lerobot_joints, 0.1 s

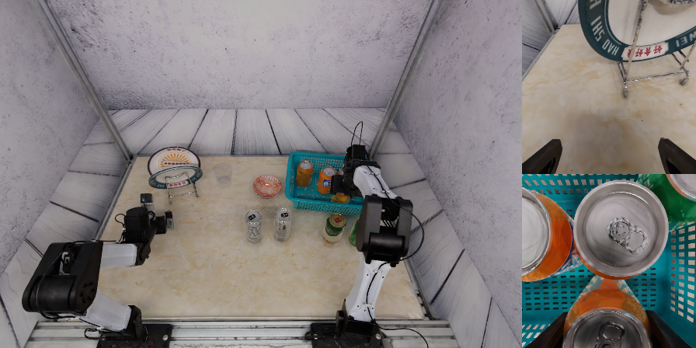R joints -8 114 90 -44 1 1, 466 -377 98, 39 -8 -92, -18 -98 1, 66. L joints 0 88 24 34 -7 0, 384 329 70, 86 12 -50, 11 -99 -6, 88. Camera -140 -64 884, 66 0 -75, 0 -100 -1
{"right_j1.pos": -8.0, "right_j2.pos": 113.7, "right_j3.pos": 90.4, "right_j4.pos": -43.9, "right_j5.pos": 1.0, "right_j6.pos": 0.9, "right_grip.pos": 74, "left_j1.pos": 0.5, "left_j2.pos": 88.2, "left_j3.pos": 24.3, "left_j4.pos": 33.8, "left_j5.pos": -6.7, "left_j6.pos": -0.4, "left_grip.pos": 100}

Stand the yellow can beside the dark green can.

{"right_j1.pos": -8.1, "right_j2.pos": 110.8, "right_j3.pos": 102.1, "right_j4.pos": -54.1, "right_j5.pos": 0.7, "right_j6.pos": 0.6, "right_grip.pos": 28, "left_j1.pos": 0.5, "left_j2.pos": 88.2, "left_j3.pos": 24.3, "left_j4.pos": 33.8, "left_j5.pos": -6.7, "left_j6.pos": -0.4, "left_grip.pos": 100}
